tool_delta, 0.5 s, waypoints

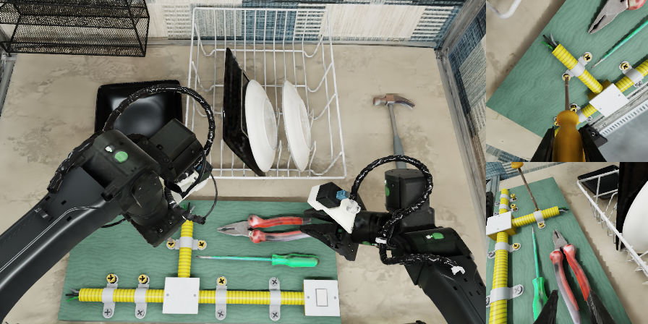R 140 737 219, -80 54 26, 36 9 93, 30. L -125 684 197, 1 100 0, 70 -1 -72, 24. Camera 881, 2 91 42, 100 -2 0

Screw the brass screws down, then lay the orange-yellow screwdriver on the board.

R500500500500500500499 L500500505500497499476
